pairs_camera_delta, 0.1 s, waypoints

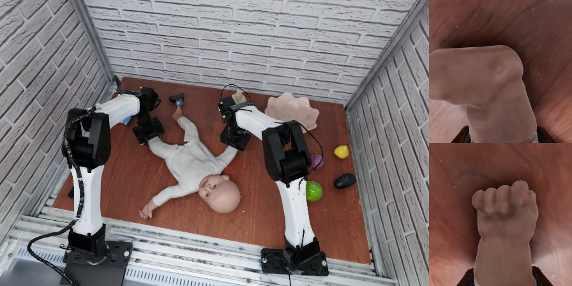R 82 12 984, 3 44 90, 87 42 -24, 42. L -251 -10 988, 5 54 84, 85 -46 24, 49. Camera 846, 2 -56 -83

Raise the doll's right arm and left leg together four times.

R: position x=+7 y=-26 z=-20 rotation rx=+9.5 ry=+5.7 rz=-3.2 grip=-7 | L: position x=-5 y=-16 z=-22 rotation rx=+3.2 ry=-2.8 rz=+2.0 grip=-7
